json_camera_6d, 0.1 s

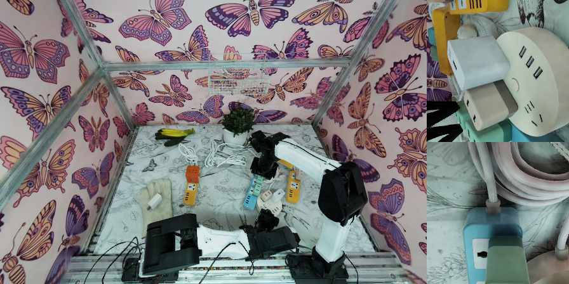R 213 158 796, 0 64 77, 91 32 -27, 37. L 216 277 692, 39 -26 88, -24 90 37, 0. Camera 802, -1 -64 -77
{"right": {"position": [0.213, 0.158, 0.796], "rotation": [0.416, -0.697, 0.584, 0.909, 0.317, -0.269], "gripper": 0.037}, "left": {"position": [0.216, 0.277, 0.692], "rotation": [0.889, 0.355, -0.291, -0.240, 0.899, 0.365], "gripper": 0.000}}

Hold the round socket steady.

{"right": {"position": [0.222, 0.148, 0.752], "rotation": [0.544, -0.643, 0.540, 0.839, 0.414, -0.352], "gripper": 0.037}, "left": {"position": [0.216, 0.277, 0.692], "rotation": [0.889, 0.355, -0.290, -0.240, 0.899, 0.367], "gripper": 0.000}}
